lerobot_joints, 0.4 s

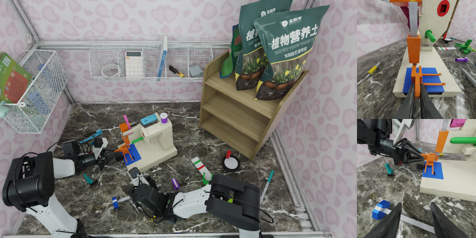R joints 73 106 49 28 27 18, 211 125 85, 66 62 -44, 66 -75 -7, 56. L joints 14 103 37 21 70 42, 356 225 81, 45 -86 -24, -88 -47 2, 8. Camera -122 -55 879, 64 0 -77, -1 -100 -1
{"right_j1.pos": 73.0, "right_j2.pos": 105.8, "right_j3.pos": 48.8, "right_j4.pos": 28.4, "right_j5.pos": 26.7, "right_j6.pos": 18.2, "right_grip.pos": 59, "left_j1.pos": 13.6, "left_j2.pos": 102.9, "left_j3.pos": 37.3, "left_j4.pos": 21.0, "left_j5.pos": 69.7, "left_j6.pos": 42.0, "left_grip.pos": 8}

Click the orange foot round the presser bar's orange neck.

{"right_j1.pos": 73.0, "right_j2.pos": 105.8, "right_j3.pos": 48.8, "right_j4.pos": 28.4, "right_j5.pos": 26.7, "right_j6.pos": 18.2, "right_grip.pos": 59, "left_j1.pos": 13.6, "left_j2.pos": 103.2, "left_j3.pos": 37.3, "left_j4.pos": 22.2, "left_j5.pos": 68.2, "left_j6.pos": 41.7, "left_grip.pos": 0}
